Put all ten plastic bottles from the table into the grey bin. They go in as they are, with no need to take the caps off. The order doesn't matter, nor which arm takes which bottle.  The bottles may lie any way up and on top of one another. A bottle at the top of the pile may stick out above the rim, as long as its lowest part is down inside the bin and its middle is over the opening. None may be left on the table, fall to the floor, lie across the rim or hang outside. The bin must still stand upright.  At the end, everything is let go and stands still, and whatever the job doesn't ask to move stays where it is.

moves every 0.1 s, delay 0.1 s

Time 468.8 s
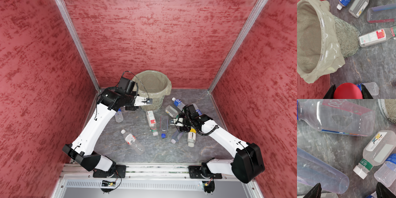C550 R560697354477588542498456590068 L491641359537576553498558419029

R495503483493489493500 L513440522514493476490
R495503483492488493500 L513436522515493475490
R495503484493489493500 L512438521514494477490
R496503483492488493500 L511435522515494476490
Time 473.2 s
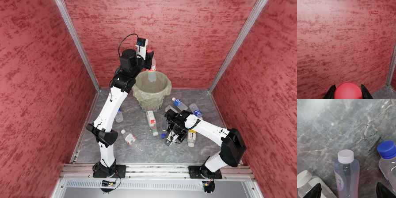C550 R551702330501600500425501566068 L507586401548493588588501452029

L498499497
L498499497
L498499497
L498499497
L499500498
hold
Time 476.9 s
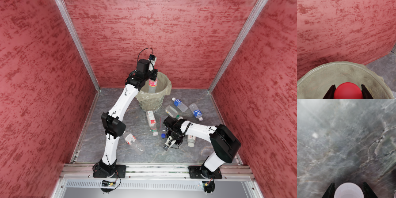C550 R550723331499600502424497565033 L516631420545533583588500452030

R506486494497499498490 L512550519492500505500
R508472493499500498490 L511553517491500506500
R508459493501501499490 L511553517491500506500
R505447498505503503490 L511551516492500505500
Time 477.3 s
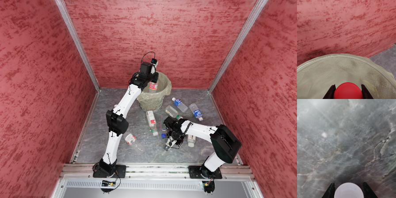C550 R552720329501600500424500565033 L518642424544540580588500452030

R504443500506504504490 L510549514493500505500
R505448499506505504490 L509544511494501505500
R504451502505507505490 L509540511494501504500
R503452505505509507490 L509540511494501504500
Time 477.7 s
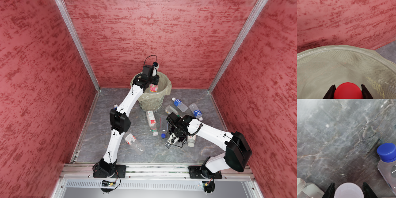C550 R551706330495600507425492566033 L520651427543545578588500452030

R501452508505510508490 L508539510495500504500
R497452512506511511490 L507536508495501504500
R495452514505511513490 L506531506496501503500
R494456513505510513490 L506530506496501503500
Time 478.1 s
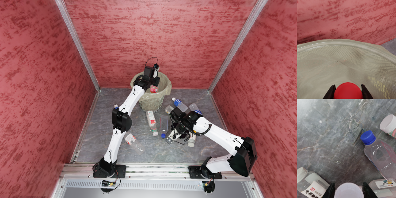C550 R550692333488598514432482571033 L521658429542549577588500452030

R491455515505510515490 L506527505496500503500
R489454516505511516490 L506526505497501503500
R490458516505510515490 L505524504497501503500
R489457518505510517490 L505520504497501502518
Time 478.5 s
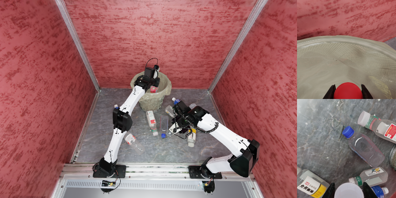C550 R548681338478596520441471576033 L521660430541550576588499452030

R488457519505510518490 L504520504497500502518
R488460518505509516490 L505519503497501502511
R486458520505509517490 L504520502497501503513
R484457523505510518490 L503514501498500502513
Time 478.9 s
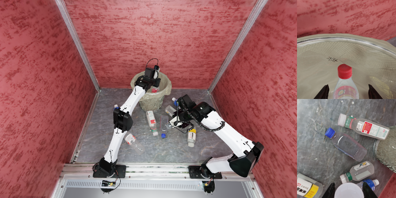C550 R545671343468591526452461579033 L522663431541551576588499452050

R486461522504509517490 L501505500499500501507
R485458524505510519490 L497491495
R484455526506510520490 L494483491
R484457525507509519490 L493481489
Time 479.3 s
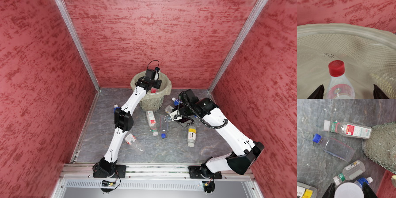C550 R543662348460586531465454582033 L523666430541553574588499452059

R482451529508510521490 L488465480
R481446532508510523490 L482448470
R479438537509512526490 L477426460504500498500
R484450529509509521490 L481430467506500498500
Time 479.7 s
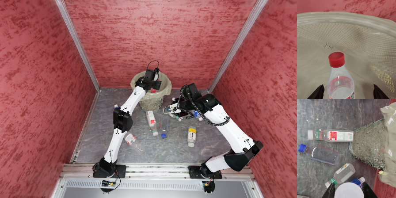C550 R539652355451578538480448583033 L521665426540557572588499452059

R484449527509509522490 L479430464505499498500
R485449527508508521490 L477452463499497499500
R484442531509509523490 L473467460494495499500
R485443530510508522490 L472470459494493498500
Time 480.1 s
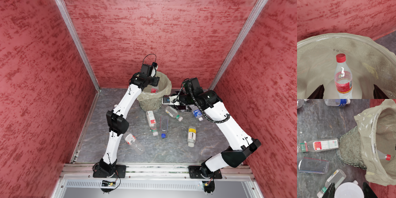C550 R535643362444569545496443582033 L516648418540554574588500452059

R486445528510508522490 L468473456492491497500
R487444528510508522490 L466478455491489496500
R487443528510508522490 L467484457490488496500
R488441529510508523490 L466493457488487496500
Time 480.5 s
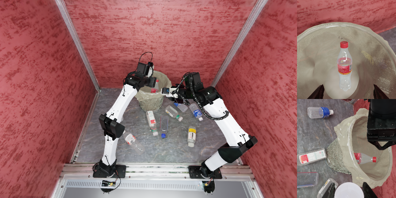C550 R531634370439560552511441580033 L508642406536560572591495459059

R489440528510508523490 L465499457488486496500
R490440527511508523490 L465503458488486497500
R490440527511508523490 L465505458487485496500
R491439527511508523490 L465506460488484496500
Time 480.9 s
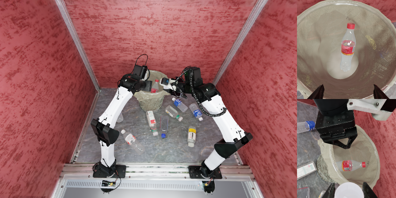C550 R528626377435549559526442577033 L501644395529568567595489470059

R492439526511508523490 L467510462488484496500
R493439526512508523490 L466516463487484496505
R495439527512509524490 L466519465487483496505
R496440525512509522490 L468520469487484497500
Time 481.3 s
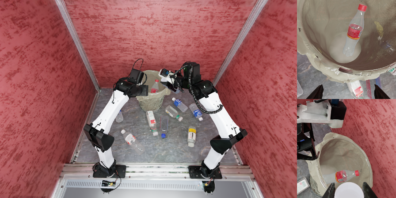C550 R524618384433538564540446574033 L494648384523576561597483483062

R497441525512509523490 L468523470487483497500
R497441525512509524490 L469526471487482497500
R499443522511508523490 L470525472488483498500
R499444523511509524490 L470525473488483498500
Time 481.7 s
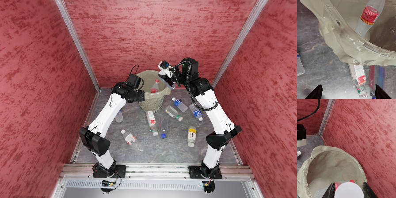C550 R521612391433528569551450570033 L488656378518582554598481497063

R499446522511509524490 L470527473488482498500
R500448519510508523490 L471527474488483498500
R502451520510508523490 L472529473487483499500
R501453519509508524490 L472530473487483498500
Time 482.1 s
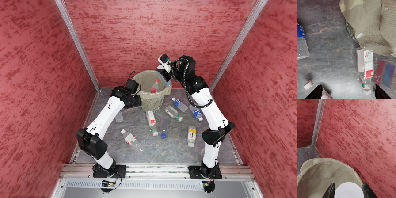C550 R519607399436517574564460565033 L481666371511589544597480515063

R502455515509507522490 L474528473487484499500
R502456514509507522490 L474529472487483498500
R502457512509506521490 L476530471486483498500
R502457509510506520490 L477529471487484498500
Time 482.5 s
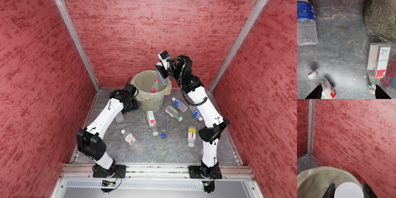C550 R518607406439511578573470561033 L474676366505594534593483531063

R502458507510505519490 L477530471487484498500
R502458506510505519490 L477531469486483498500
R502460505510504518490 L479528471487484498500
R502462506509504517490 L480528472488484498500
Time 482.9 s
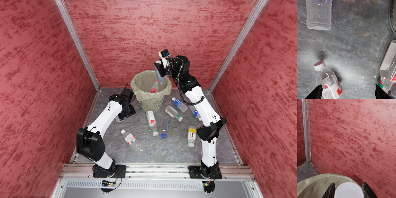C550 R517607410442506581578478558033 L468686360502598522588488546063

R502463505509504517490 L481527473488485498500
R503462502510503515490 L484521476490487498500
R504461501510503515490 L486517478491488498500
R504461501510503515490 L488516479492489498500
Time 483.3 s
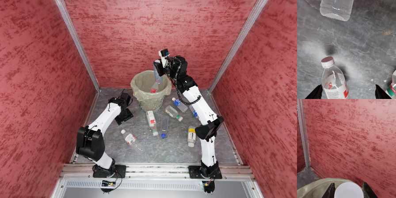C550 R516607413444504583581485556033 L464694355500599513582492557063

R503464500510503513490 L489514479492491499500
R503465501509503514490 L489514479492492499500
R503464501510503514490 L490512480492492499500
R504463500510503514490 L491512480492493500500
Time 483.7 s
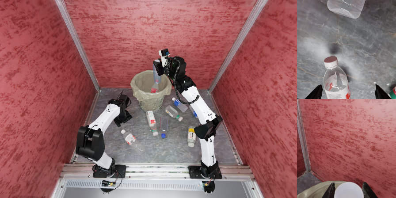C550 R515608415445502584583490554033 L462698353501600509578494562063

R504463500510503513490 L491511480492493500500
R504462499510503513490 L491511480492493500500
R504463499510502513490 L491512479492493500500
R505461497511502512490 L492510481492494500500
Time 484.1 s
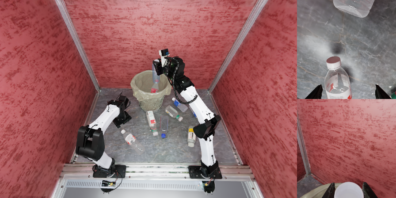C550 R515609417447501585585495553033 L461700352501600507575495565063

R505461497511502512490 L492510481492494500500
R505462498511502512490 L492510481492494500500
R504463498511502512490 L491511480491494500500
R504464497511502511490 L492510480492495500500
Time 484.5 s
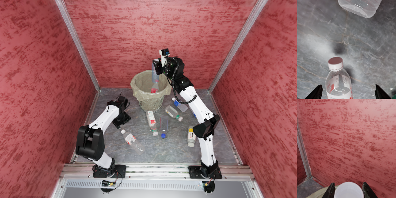C550 R515609418448499585585498552033 L460701351501600506574495568063

R505463496511502510490 L493508481492496500500
R505463494511501509490 L495508482492497500500
R505463494510501508490 L495506482493497500500
R505464494510501508490 L495506482493497501500
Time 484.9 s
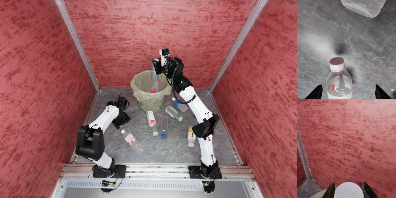C550 R514608419449497586586499551033 L459702351502600505573495568063

R505466494510501507490 L494506482493497501500
R504473495508501506490 L495505485494497501500
R503480495506501504490 L496502489495498500500
R502485496504500503490 L498500493497499500500
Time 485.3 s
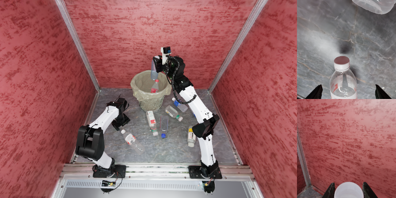C550 R515603418450490586586500551033 L458704348501600501572499570063

R502490497503500502490 L499499495
R502493497 L500499498
R501497498
hold
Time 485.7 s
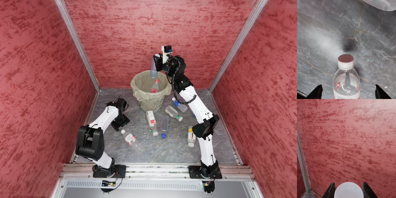C550 R515600418450486586586501550033 L458704347501600499571500570063

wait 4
R499509502498500498490 L500506500
R497517505496500497490 L500513499501499500500
R495530509493500495509 L500524498501497500500
R493539512491500494500 L500530499502496500500
R491550516489500493500 L500532503503497500500
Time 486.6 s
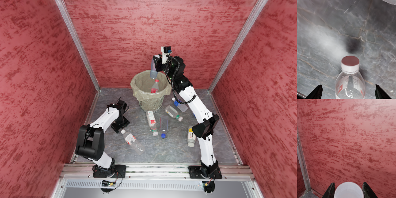C550 R515602419450488586586501550033 L457709344500600496570502571063

R490557518488500492500 L501533506504498499500
R488564520487500492500 L502531509504499499500
R487569522486500491500 L502530510503499500500
R486574523485500491500 L502524510
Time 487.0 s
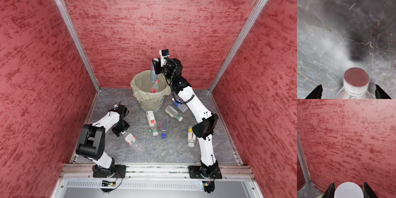C550 R514610421450495586586501550033 L457718343501600497569501573063

R486578524485500491500 L501519509
R487579522485500491500 L501513507
R487578521485500491500 L501509505
R488572518486500491500 L500508503500500500475
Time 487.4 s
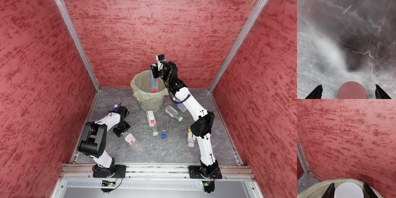C550 R511623425450504586587501550033 L457722344501600499568500573063

R490568516487500492500 L500508502500500500475
R492558513489500493500 L500508500499500500464
R493549511491500494500 L500508500499500501477
R494542509493500495500 L500507500499500501470
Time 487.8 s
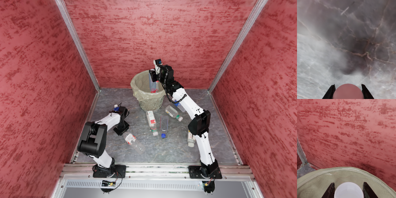C550 R509636428450515586587501550033 L458722345501600500568499573030

R495537507493500496500 L500506500499500501470
R495534506494499496518 L499496500498500501470
R496532506494499496518 L499486499
R496531506494499496523 L500473502500501500490
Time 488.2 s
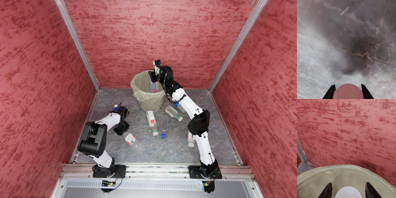C550 R509638429451516585587501550045 L457722345501600500568499573030

R496531506494499496513 L502462505503502500490
R499523501495499496507 L505453510507503500490
R502514495495499497500 L506447512510504500490
R503509492496499497500 L505452511510504500490
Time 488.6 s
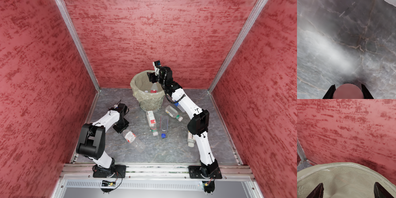C550 R509641429451518585587501550062 L458713347502600502568497573030

R509490483497499498500 L507450512512506501490
R514469475 L508446514514507501490
R518456469 L509443518516508501490
R519454467501500501500 L509443519518508501490
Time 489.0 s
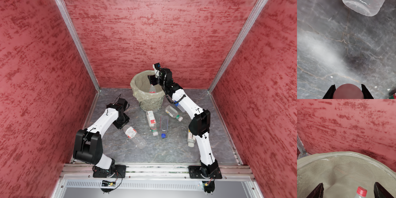C550 R511644426452524584587501550062 L461700351503599513571489570030

R517467473 L507452516515507502490
R518487475494501499500 L507454515515507502490
R520503476489502497500 L508452517516506501490
R521510478488502497500 L507453516516506501490
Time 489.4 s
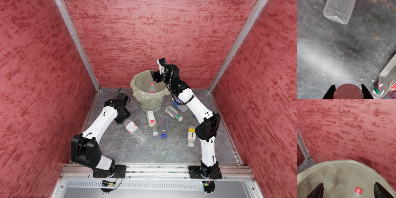C550 R516630418451521585587501550062 L464688356504597525574480564030

R525509477488503497507 L508449518518506501490
R528508476487504498507 L508447518519507501490
R527508477488504498500 L508450518518507501490
R528510477488505498507 L509447518519507501490
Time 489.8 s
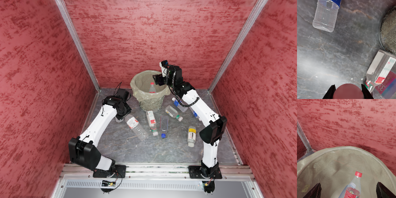C550 R520633411453531583587505548069 L466677360506593536577473557030

R531514478487505498507 L509445519520507501490
R530516480487505498500 L509448518520506501490
R530517480487506498507 L509446519520506500490
R530518478486506498507 L510444520521506500490
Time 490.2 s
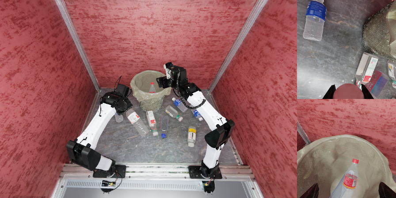C550 R527635404456539581589508544076 L469666364508588547580466549030

R527518479487505498500 L510444520521506500490
R529519479487505498508 L511444521522506500490
R530521478486505498507 L511444523522506501490
R527520480487505498500 L511446524522506500490
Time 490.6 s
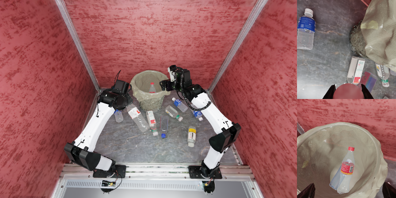C550 R534639399460548578591512539086 L472654368511581558582460541030

R526521479486505498500 L513443526523506500490
R526523477486505498500 L513442526523506500490
R525523478486505498500 L513445525522505500490
R526525478486505498500 L514441525524505500490
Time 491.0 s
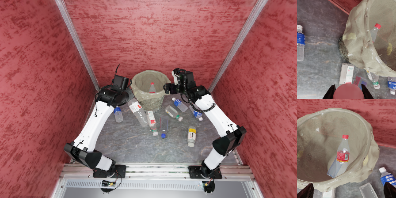C550 R540643393465556575593514533088 L475643373515572568584455530030

R526525478486505498500 L514439524524506500490
R524525479486505498500 L513440523524505500490
R524526479486505498500 L513438524525505500490
R524528478485505498500 L514436523525505500490
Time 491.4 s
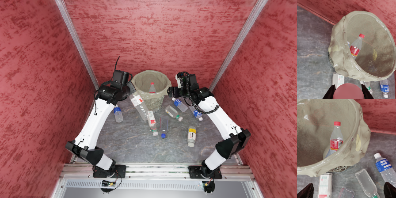C550 R546648389469564571595515528088 L478633377518564575585452521030

R523527479486504498500 L514438522524505499490
R523528478485505498500 L514436522526505499490
R523529476485505498500 L514435521527506499490
R521527478486504499500 L513438518525505499490
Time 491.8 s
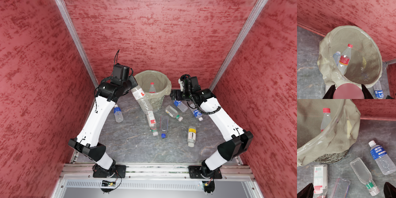C550 R553655384475572565597516520088 L481622383521552583586450509030

R522528477485505498500 L515433519527506499490
R523530476485505498500 L517431519528506500490
R520527478486505498500 L515437516526505499490
R522530475484505498500 L516435516527506500490
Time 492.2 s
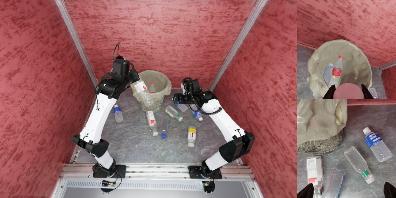C550 R559662380479579558598516513088 L485612389525539589587450498030

R524531474483506498500 L516433517528506500490
R520526477486505499500 L514438513526505499490
R521529474484505498500 L516439512527506500490
R522531473484505498500 L517440512527507501490
